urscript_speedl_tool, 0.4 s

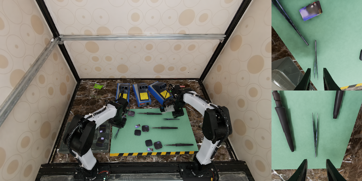R 282 822 458, 1 100 0, -2 0 100, 35. L -107 847 379, 1 100 0, 94 0 -33, 22. Camera 898, 1 77 63, 100 -1 0

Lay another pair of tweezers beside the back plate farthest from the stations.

speedl(in_tool([0.000, 0.000, 0.000, 0.00, 0.00, 0.00]), a=5) # right
rq_move(156) # right
speedl(in_tool([-0.011, -0.004, 0.042, 0.00, -0.04, -0.02]), a=5) # left
rq_move(190) # left
